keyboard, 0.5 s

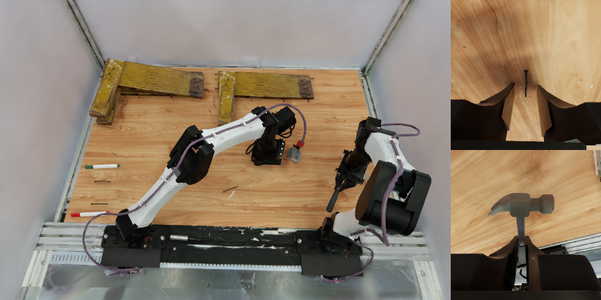R 373 880 346, 0 100 -2, 86 0 -51, 10. L 120 918 463, 21 97 -7, -27 -1 -96, 32. Camera 934, -1 88 48, 100 1 0

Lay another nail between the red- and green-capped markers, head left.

R> x10 L> r3 x32
